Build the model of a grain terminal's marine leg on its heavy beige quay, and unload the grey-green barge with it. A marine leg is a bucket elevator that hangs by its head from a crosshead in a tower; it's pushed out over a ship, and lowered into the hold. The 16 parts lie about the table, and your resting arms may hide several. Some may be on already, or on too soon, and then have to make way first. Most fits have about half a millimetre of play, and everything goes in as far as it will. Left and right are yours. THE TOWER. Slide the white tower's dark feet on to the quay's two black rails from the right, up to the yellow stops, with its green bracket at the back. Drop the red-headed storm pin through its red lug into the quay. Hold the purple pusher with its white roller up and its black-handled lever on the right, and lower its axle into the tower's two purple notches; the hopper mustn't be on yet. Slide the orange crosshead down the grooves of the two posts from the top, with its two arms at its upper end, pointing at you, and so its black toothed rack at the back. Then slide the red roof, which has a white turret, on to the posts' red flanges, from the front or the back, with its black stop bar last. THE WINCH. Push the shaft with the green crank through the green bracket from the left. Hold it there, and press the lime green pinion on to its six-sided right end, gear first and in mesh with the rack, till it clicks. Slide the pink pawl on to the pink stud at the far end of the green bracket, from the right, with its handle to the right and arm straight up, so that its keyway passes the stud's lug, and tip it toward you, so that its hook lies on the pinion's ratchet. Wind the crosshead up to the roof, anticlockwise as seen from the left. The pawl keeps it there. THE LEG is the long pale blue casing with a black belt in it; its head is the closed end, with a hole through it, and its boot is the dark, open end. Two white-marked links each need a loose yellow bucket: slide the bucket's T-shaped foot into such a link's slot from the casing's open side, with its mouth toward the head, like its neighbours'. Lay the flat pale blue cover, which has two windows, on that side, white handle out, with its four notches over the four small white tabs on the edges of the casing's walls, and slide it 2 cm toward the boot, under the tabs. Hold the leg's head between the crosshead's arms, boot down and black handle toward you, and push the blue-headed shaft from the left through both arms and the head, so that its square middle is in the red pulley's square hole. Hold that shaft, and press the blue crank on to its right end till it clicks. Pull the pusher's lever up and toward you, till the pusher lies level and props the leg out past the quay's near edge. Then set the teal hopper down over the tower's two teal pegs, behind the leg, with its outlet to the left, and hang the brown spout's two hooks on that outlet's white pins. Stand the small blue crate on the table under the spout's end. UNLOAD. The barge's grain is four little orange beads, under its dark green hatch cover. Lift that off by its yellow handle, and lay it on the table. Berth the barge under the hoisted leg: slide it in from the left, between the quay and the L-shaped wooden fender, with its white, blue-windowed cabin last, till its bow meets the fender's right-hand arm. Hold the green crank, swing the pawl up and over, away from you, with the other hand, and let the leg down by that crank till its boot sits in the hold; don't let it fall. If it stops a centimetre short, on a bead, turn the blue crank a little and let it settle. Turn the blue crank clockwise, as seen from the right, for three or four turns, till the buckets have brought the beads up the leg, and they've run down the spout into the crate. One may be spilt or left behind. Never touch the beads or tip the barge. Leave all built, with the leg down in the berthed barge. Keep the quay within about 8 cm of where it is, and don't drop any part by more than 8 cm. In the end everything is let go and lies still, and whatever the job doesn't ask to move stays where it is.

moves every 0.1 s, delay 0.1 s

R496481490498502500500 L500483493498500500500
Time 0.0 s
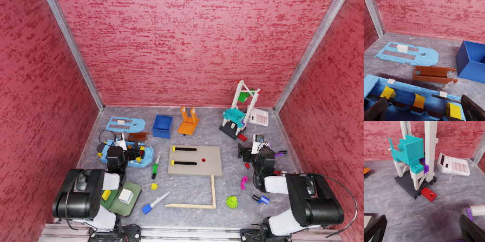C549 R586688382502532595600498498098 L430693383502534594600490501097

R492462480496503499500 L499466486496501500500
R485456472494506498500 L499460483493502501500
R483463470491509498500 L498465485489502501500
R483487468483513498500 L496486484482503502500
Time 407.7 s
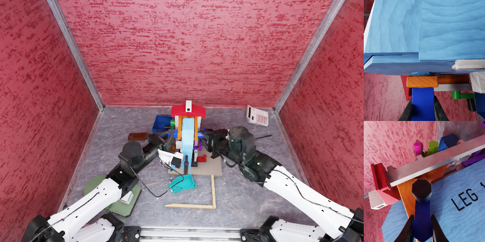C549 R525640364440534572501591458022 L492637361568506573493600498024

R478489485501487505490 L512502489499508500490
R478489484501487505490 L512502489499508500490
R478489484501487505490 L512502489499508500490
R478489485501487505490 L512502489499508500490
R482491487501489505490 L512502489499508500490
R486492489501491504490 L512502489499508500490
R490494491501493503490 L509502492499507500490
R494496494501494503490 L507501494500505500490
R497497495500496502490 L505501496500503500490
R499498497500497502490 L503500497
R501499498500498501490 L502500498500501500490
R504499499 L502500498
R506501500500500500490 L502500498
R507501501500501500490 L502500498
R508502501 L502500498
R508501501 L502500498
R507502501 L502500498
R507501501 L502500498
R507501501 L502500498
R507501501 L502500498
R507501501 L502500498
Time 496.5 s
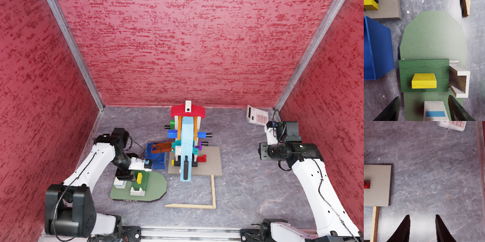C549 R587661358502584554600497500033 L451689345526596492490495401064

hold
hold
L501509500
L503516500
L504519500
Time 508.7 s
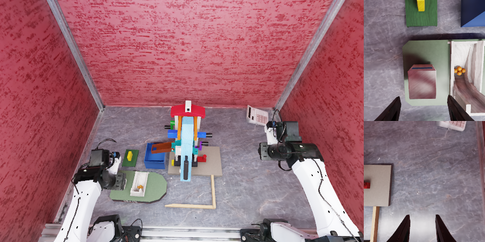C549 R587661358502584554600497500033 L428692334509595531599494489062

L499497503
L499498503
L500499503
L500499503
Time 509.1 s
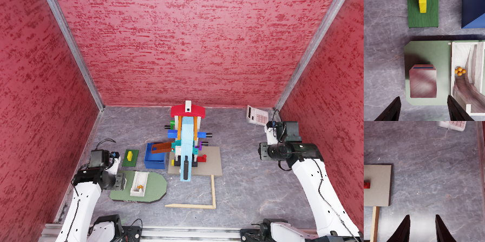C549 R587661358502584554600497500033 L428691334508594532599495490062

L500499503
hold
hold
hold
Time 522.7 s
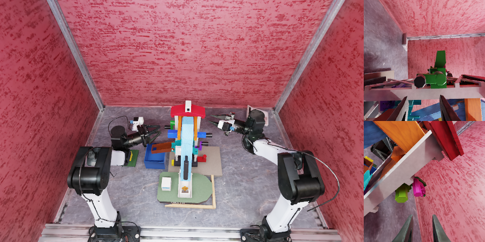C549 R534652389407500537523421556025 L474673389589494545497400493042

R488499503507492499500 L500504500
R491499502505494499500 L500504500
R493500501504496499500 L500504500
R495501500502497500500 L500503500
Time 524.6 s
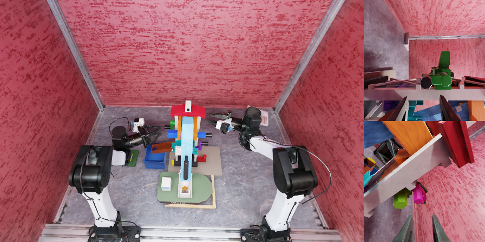C549 R531652390404498529518416552025 L475676389589496545497400497042

L516491512
L512490512504499499500
L511492511503498499500
L511492511503499499500
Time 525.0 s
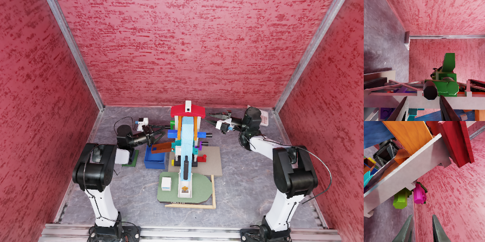C549 R531652390404498529518416552025 L479677391590496544497400498042

L510489509504499499500
L509488509504499499500
L509489508503499499500
L507489508503499499500
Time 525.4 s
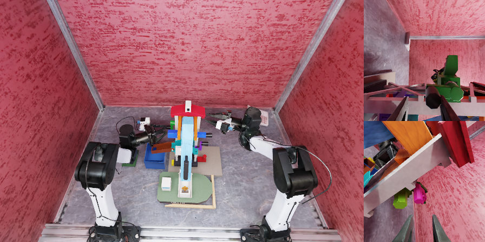C549 R531652390404498529518417552025 L481677392589496545497400498042

L506490507503500499500
L504491506
L504491505
L504490504
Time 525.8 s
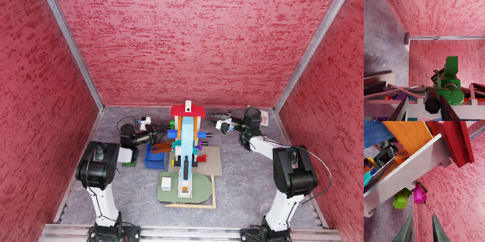C549 R531652390404498529518417552025 L482677393589496545497400498042

L504490504
L504491504
L503494502
L501497501
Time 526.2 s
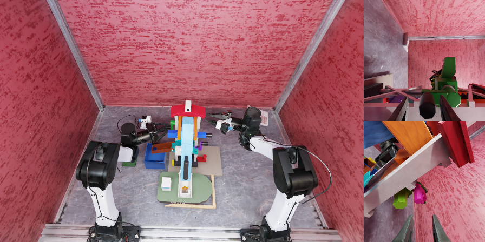C549 R531652390404498529518417552025 L483676394589495545496400496042

hold
hold
hold
hold
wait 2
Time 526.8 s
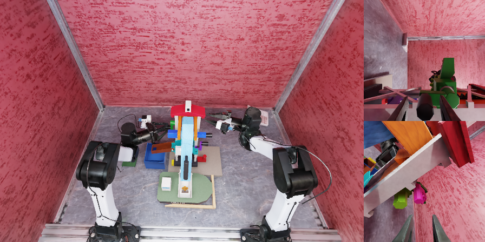C549 R531652390404498529518417552025 L483675394589494545496400495042

hold
hold
R491501500 L500500500500500500460
R483501500 L500500500500500500460
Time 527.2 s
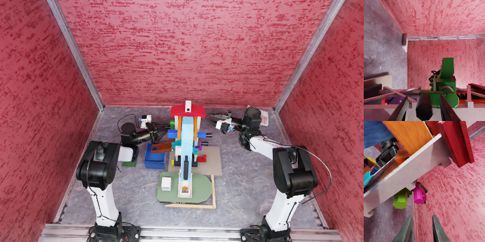C549 R531652390404498529518417552025 L483675394589494545496400495031

R484501500 L500500500500500500481
R486500502500501500500 L500500500500500500484
R490498505499502500500 L500500500500500500484
R489498506 L500500500500500500484
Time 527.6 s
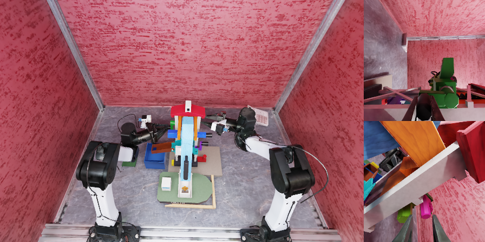C549 R526653388403498526516417553025 L483675394589494545496400495017

R488498506
R491499504
R494499505498503500500 L500500498
R495499506498503500500 L500500497
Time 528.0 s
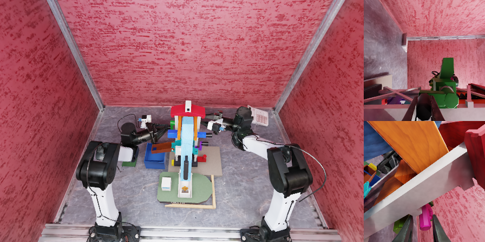C549 R522653389403498526516417554025 L483675394589494545496400495017

R493498506499503500500 L500501495
R495498505 L500501493
R498499504 L500500490
R501500504 L500500491
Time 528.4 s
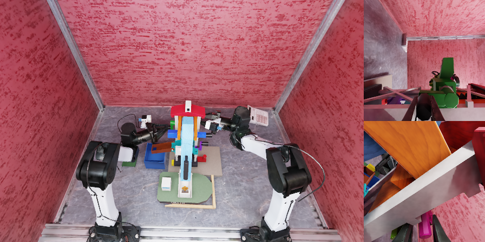C549 R520653389404499526516418554025 L483675394589494545496400495017

R501499504 L500500491
R501499504 L500500492
R501499503 L500500492
R501499502 L500500492
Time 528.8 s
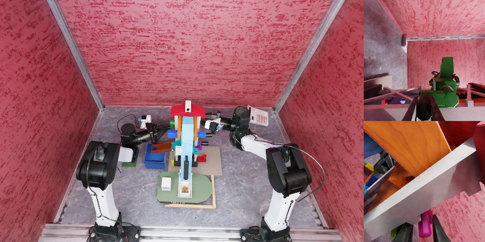C549 R520653390404499528517418555025 L483675394589494545496400494018

L500500492
L500500494
L500500496
L500501497
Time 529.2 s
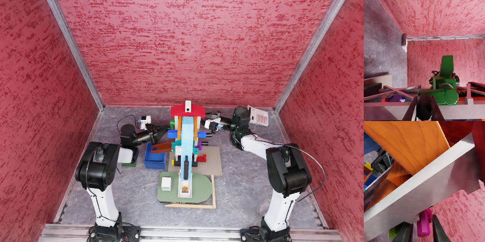C549 R520653390404499529517418555025 L483675393589494546496400494018

R501495503493500502500 L500501496
R501490506486500505500 L500500495
R500487509480499506500 L500500494
R500489510476499507500 L500500493
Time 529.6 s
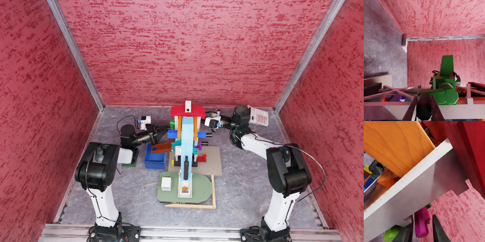C549 R520651391404499529518421558025 L483675392589494546496400494018

R500491512474499507500 L500500494
R502496513472499507500 L500500495
R502500515471499508500 L500500496
R503502515471499508500 L500500496
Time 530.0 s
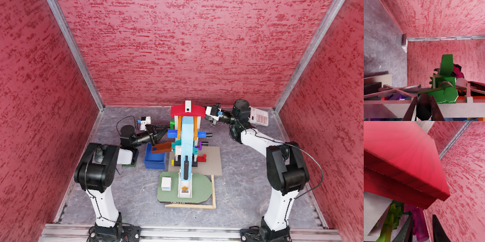C549 R519645395404497529524436573025 L483674392588494547496400494018

R503505515471499508500 L500500496
R503504515471498507500 L500500496
R502505513473498507500 L500500496
R502506511476498506500 L500500496
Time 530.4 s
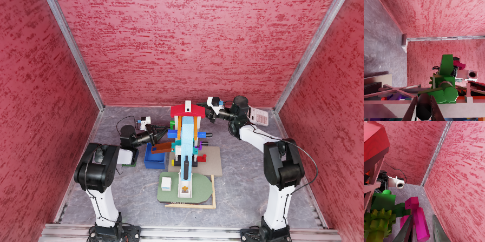C549 R520644402405497531530462588025 L483674392588494547496400494018

R502508508479498506500 L500500496
R502507504485498504500 L500500496
R502507503487498503500 L500500496
R501506503488498503500 L500500496
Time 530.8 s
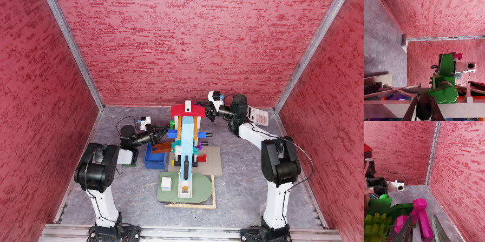C549 R520645406405498532532481593025 L483674392588494547496400494018

R501507504487498504500 L500500496
R501507504487498504500 L500500496
R502506502491498503500 L500500496
R502502501496498502500 L500500496
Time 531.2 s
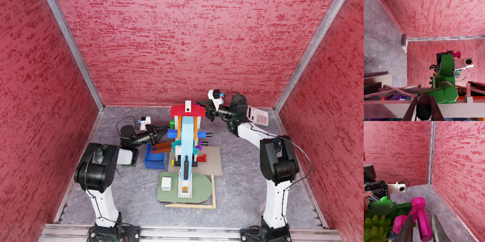C549 R520647408405499532532493595025 L483674392588494547496400494018

R502498499 L500500496
R502497499 L500500496
R502498499 L500500496
R502498499 L500500496
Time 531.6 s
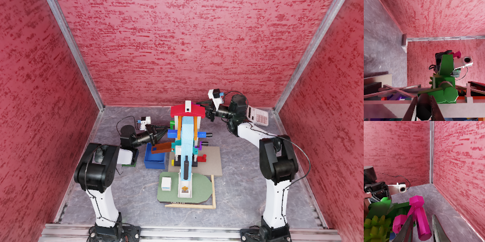C549 R520647408405499532532499595025 L483674392588494547496400494018

R502499499 L500500496
L500500496
L500500496
L500500496
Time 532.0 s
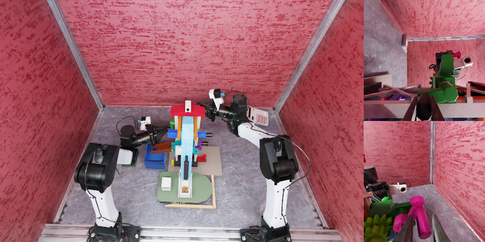C549 R521647408405498530531497595025 L483674392588494547496400494018

L500500496
L500500496
L500500496
R513501500 L500500496
R527501499 L500500496
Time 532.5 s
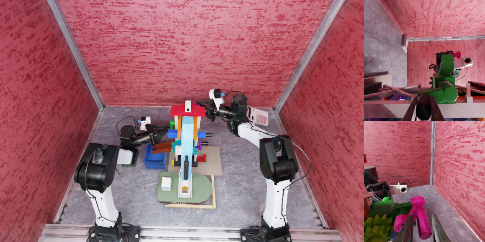C549 R521647408405498530530497595025 L483674392588494547496400494018

R535505488499499497500 L500500496
R536509475498497495500 L500500496
R520503472499495495500 L500500496
R510493462502493494500 L500501499
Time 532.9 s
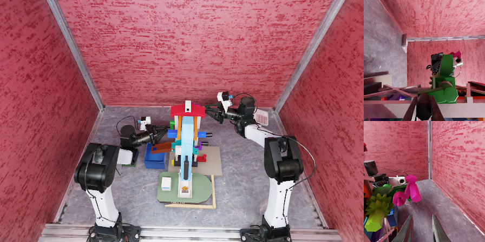C549 R532652408405501531531501595025 L483674392588494547496400494018

R507491455504492493500 L500502502
R509499447502491491500 L500503505
R510504445501490490500 L500503507
R513508446500491490500 L501503510
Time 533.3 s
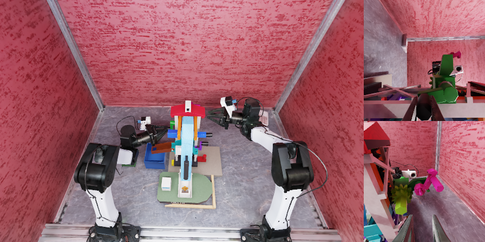C549 R534651397403507525525497597025 L483674392588494547496400495018

R513513445498491490500 L501502512
R513516443497491490517 L501501513
R513516441497490490517 L501500513
R513516440496490490509 L501500513
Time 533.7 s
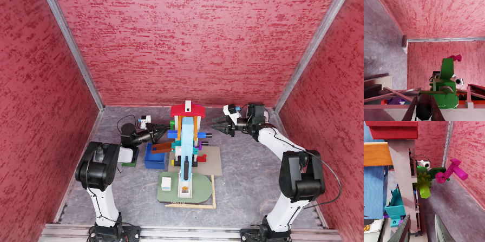C549 R538654385403518519518495598037 L483675394588494547496400496018

R513514438496490490500 L502499512
R513511437497490491500 L501498512
R513507438498490491500 L501498511
R509502452499493493500 L501496512
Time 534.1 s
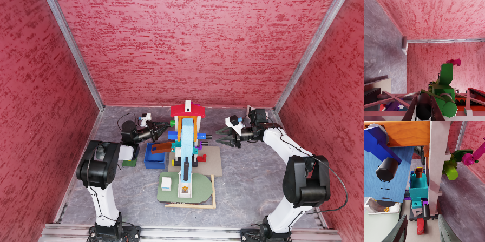C549 R542660371404528510510497599041 L483674397588494547496400496018

R505499466499495496500 L502494513
R502497477499496498500 L502492513
R501497482 L501491512
R501496485 L501491510
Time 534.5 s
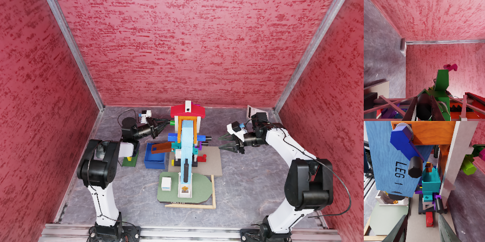C549 R543661364405532506505496600041 L483671400588494547496400495018

R501495488 L501492509
R501494490 L501492506499503501490
R500495492 L501492504498503501490
R500497495 L500492503497502501490
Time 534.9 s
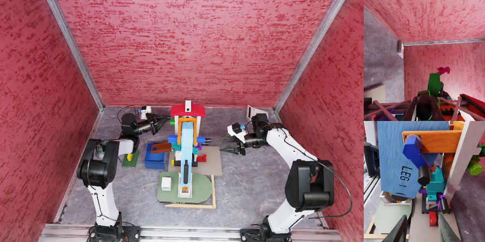C549 R544660362405532505504496600041 L483667403588492547496400492018

L500490502497502501490
R500502499 L500490501497502501490
R500502500 L500491500497502501490
R500502500 L500491498497502501490
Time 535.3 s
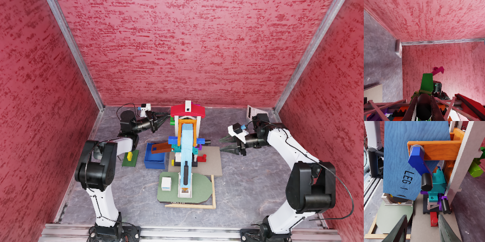C549 R544659361405532505503496600041 L483662403588493546496400493018

R500502500 L500491497497501501490
R500502500 L500494498497501501490
R500502501 L499496498
L499499498
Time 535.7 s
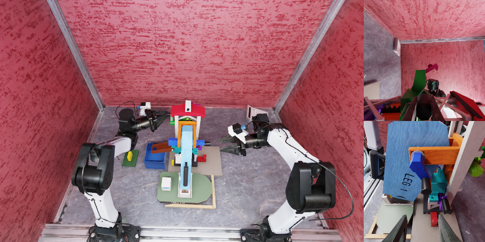C549 R544659361405532504503497600041 L483659401589493545496400493018

L499498498
L499498496
L499497495
L499497494
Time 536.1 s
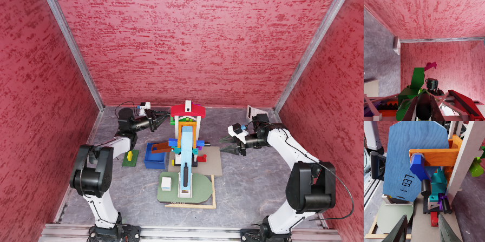C549 R544659361405532504503497600041 L483657399589494545496400495018

L499499497
hold
L499502501
L499502501
